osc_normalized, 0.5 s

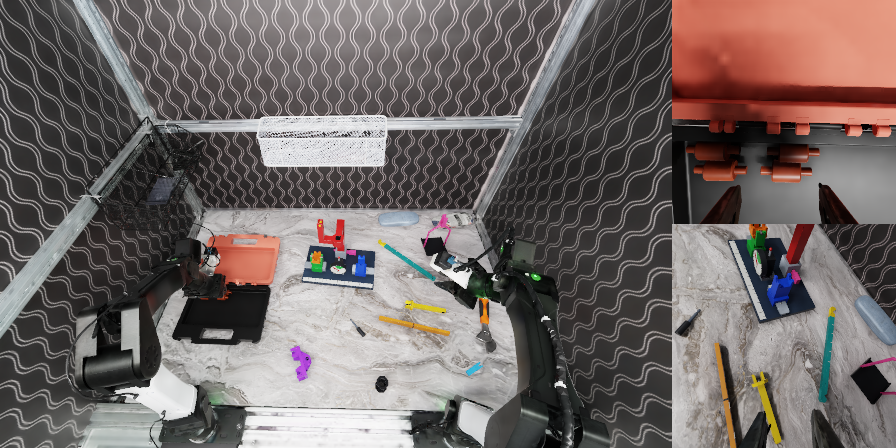R 298 -287 224, 52 54 -66, 84 -47 27, 29. L 344 367 65, 31 1 -95, 2 -100 0, 52. Camera -82 -44 870, 66 4 -75, 3 -100 -3

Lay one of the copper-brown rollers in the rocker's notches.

[0.000, 0.000, 0.000, 0.000, 0.000, 0.000, 0.40, -0.051, -0.008, -0.059, 0.004, 0.000, -0.030, -0.10]
